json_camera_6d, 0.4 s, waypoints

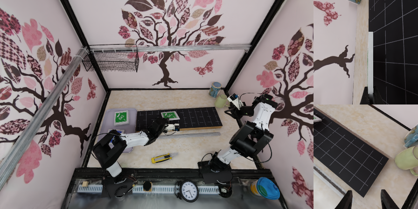R 471 37 829, -41 0 91, 76 -55 34, 43. L 79 107 895, 49 -36 80, 4 92 39, 5. Camera 902, -3 -61 -79
{"right": {"position": [0.471, 0.037, 0.829], "rotation": [-0.502, -0.837, -0.220, 0.764, -0.548, 0.340], "gripper": 0.043}, "left": {"position": [0.079, 0.107, 0.895], "rotation": [0.872, 0.154, -0.465, 0.043, 0.921, 0.387], "gripper": 0.005}}

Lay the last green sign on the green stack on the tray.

{"right": {"position": [0.471, 0.036, 0.829], "rotation": [-0.502, -0.837, -0.220, 0.765, -0.548, 0.339], "gripper": 0.044}, "left": {"position": [-0.065, 0.083, 0.896], "rotation": [0.852, 0.183, -0.490, 0.077, 0.882, 0.464], "gripper": 0.000}}
